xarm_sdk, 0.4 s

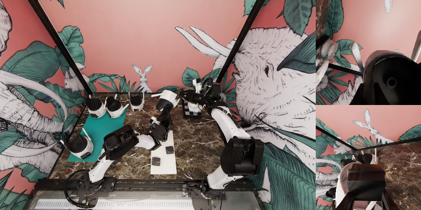R 464 -165 280, 57 75 -32, 37 -59 -72, 41. L 405 -73 181, 98 -12 16, -8 51 85, 17. Camera -56 -34 795, 64 3 -77, 6 -100 1
right.set_servo_cartesian([464.3, -164.8, 279.6, -114.1, -37.7, -21.9])
right.set_gripper_position(354)
left.set_servo_cartesian([404.5, -73.1, 181.3, 79.1, 29.6, 77.4])
left.set_gripper_position(147)

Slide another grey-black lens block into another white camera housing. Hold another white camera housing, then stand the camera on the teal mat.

right.set_servo_cartesian([457.1, -148.6, 279.9, -112.0, -30.6, -22.9])
right.set_gripper_position(0)
left.set_servo_cartesian([407.7, -66.6, 173.4, 80.8, 28.4, 80.3])
left.set_gripper_position(0)
